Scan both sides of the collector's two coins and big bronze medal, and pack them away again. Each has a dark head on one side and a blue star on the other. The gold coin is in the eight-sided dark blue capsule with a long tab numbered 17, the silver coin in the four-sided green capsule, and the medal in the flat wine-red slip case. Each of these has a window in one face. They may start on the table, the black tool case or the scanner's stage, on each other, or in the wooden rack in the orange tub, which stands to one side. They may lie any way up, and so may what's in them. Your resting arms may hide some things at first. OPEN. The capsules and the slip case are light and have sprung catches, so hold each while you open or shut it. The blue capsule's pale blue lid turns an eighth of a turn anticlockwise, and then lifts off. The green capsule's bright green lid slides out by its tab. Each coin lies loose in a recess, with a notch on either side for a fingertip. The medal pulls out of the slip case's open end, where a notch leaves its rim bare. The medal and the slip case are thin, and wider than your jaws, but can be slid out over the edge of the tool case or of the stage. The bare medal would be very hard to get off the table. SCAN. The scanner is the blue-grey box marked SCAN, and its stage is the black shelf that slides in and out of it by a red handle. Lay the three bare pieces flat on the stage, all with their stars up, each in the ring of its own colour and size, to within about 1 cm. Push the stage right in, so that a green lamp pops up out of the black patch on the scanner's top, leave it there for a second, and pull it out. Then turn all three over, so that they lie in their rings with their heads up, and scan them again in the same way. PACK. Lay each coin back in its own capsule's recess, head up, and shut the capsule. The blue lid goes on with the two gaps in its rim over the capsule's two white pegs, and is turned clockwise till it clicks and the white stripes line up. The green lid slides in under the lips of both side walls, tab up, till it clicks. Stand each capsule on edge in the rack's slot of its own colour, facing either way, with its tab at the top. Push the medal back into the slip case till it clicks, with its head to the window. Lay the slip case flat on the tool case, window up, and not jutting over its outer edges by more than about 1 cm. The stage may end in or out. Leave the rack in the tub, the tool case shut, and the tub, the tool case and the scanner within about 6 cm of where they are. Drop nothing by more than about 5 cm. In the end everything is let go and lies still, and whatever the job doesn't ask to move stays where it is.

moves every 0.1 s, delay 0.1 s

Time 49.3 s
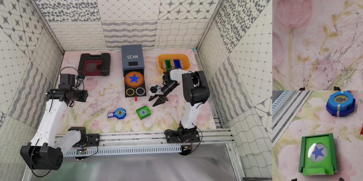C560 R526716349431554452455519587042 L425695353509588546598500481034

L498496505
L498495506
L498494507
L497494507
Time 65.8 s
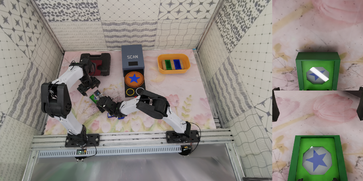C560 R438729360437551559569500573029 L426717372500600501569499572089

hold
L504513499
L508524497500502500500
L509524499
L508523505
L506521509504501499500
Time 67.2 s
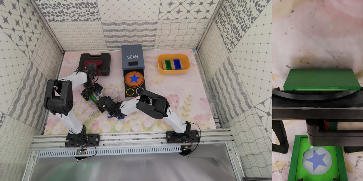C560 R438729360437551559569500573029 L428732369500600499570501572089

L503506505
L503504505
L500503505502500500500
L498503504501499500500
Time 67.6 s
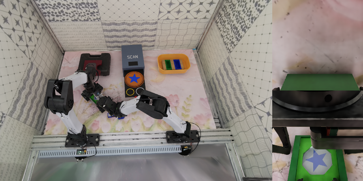C560 R438729360437551559569500573029 L428733370500600500570500572089

L498503504
L500502504
L500502504
L500502504
L500502504
L500502504
L500502504
L500500504
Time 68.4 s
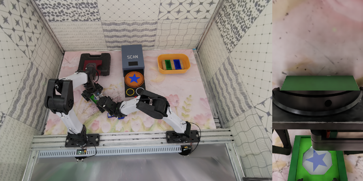C560 R438729360437551559569499573029 L428734370500600499570500572089

L500499503
L500499503
L499499502
hold
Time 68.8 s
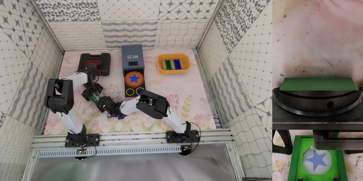C560 R438729360437551559569499573029 L428734370500600500569500572089

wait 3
L501499501501500500471
L501499501501500500471
L500499501501500500483
L501499501501500500491
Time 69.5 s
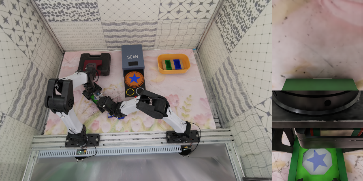C560 R438729360438551560569499573029 L428734370500600500569500572070

L501499501501500500491
L501499501501500500491
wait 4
R503497497
R507495494
R510495492
R513495491
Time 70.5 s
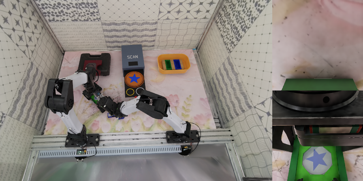C560 R440729360437550560569500573029 L428734370501600500570500572070

R516495486 L498499500
R519495482 L497499500
R521495480 L497499500
R521495479 L497499500
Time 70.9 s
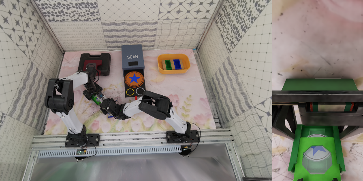C560 R445730355437551559568499573029 L429734370501600500569499572070

R520494479 L497499500
R519494480 L498500500
R517496478
R514496476
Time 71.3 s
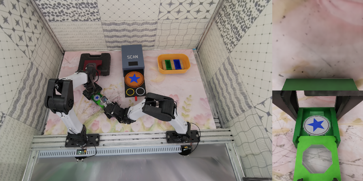C560 R452730349438552559568498573029 L428734371501600501569499573070

R501495474
R489494472
R487494479499501503490 L501501497
R483494480498501503490 L501501497
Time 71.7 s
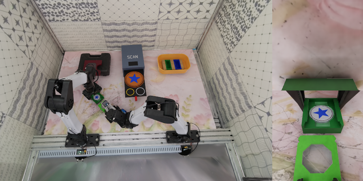C560 R453730341438551560568497573029 L428734371500600502568499573070

R482494485499502503490 L501501497
R480493486499502503490 L501501497
R484492489500502504490 L501501497
R485490492500502504490 L501501497
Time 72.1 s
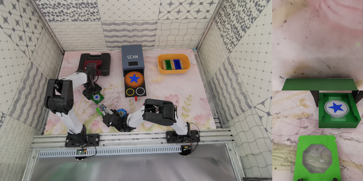C560 R450732336439554558567496574029 L428734371500600502569498573070

R485488494500503505490 L501501497
R483486494500502506490 L500500498
R483486493501502506490 L500500498
R484485493501502506490 L500500498
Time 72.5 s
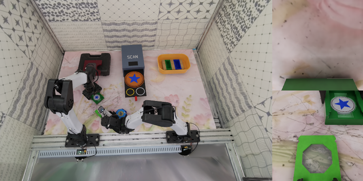C560 R449732334440555558568496574029 L428734371500600502569499573070

R483485494501502506490 L500500498
R484484494501502507490
R485484497501502507490
R487484499501502507490
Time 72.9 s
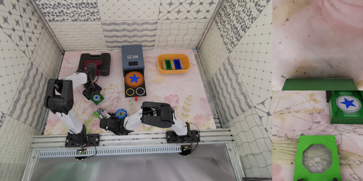C560 R447733332440555558567495574029 L427734370500600501569499573070

R487483500501502507490
R487483501501502507490
R487483501501502507490
R487483501501502507490
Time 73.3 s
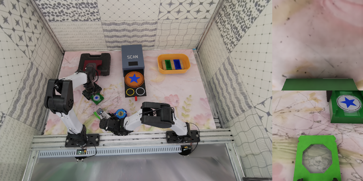C560 R447732332440555558568496573029 L427734370500600501569500573070

R489485500501502507490
R493490500501501505490
R497494500501501503490
R498496501
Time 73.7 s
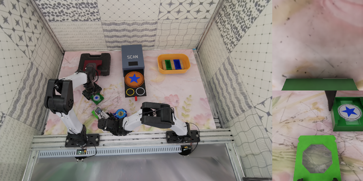C560 R444729332439552560569498572029 L427734370500600501569500573070

R498497501
R498498500
hold
hold
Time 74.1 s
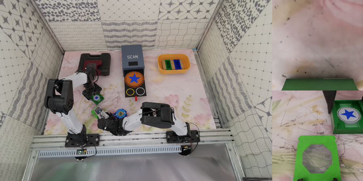C560 R444728332438550560569499572029 L427734370500600501569500573070

hold
hold
R503509499 L501500501500500500520
R506517499499500499490 L501500501500500500520
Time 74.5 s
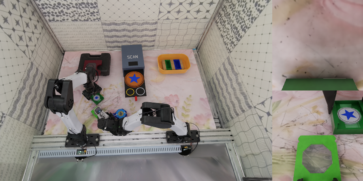C560 R444729332438550560569499572029 L427734370500600501569500573082

R506521499 L501485500500500500515
R507523499 L501470500
R506518499 L501470499
R506511500 L501475497500507500500
